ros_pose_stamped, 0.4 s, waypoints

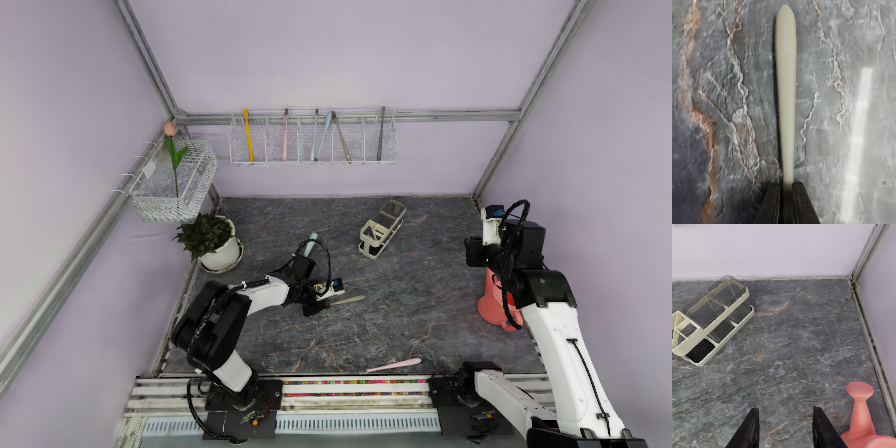R 300 -314 289, 81 -3 -59, -3 -100 0, 35. L 252 86 14, 9 -54 -84, -98 -20 2, 11. Camera -114 54 884, 63 -1 -78, -1 -100 0
right_pose: {position: {x: 0.3001, y: -0.3138, z: 0.2886}, orientation: {x: 0.891, y: -0.013, z: 0.453, w: 0.009}}
right_gripper: {position: 0.0352}
left_pose: {position: {x: 0.2521, y: 0.0860, z: 0.0142}, orientation: {x: 0.743, y: -0.605, z: 0.216, w: 0.187}}
left_gripper: {position: 0.0107}

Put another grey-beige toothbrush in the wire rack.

right_pose: {position: {x: 0.3002, y: -0.3138, z: 0.2887}, orientation: {x: 0.891, y: -0.014, z: 0.453, w: 0.008}}
right_gripper: {position: 0.0358}
left_pose: {position: {x: 0.2488, y: 0.0891, z: 0.0093}, orientation: {x: 0.749, y: -0.600, z: 0.212, w: 0.185}}
left_gripper: {position: 0.0000}
